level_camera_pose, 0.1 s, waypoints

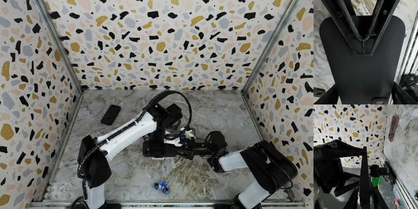R 84 714 357, -100 0 -1, 0 100 -3, 24. L 11 701 356, -1 100 0, 1 0 -100, 74. Camera 889, 1 76 65, 100 -1 0
R521678339400500499500600497024 L503675339499600500501500400074

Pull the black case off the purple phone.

R521679339400500499500600498023 L503676339499600500501500400064
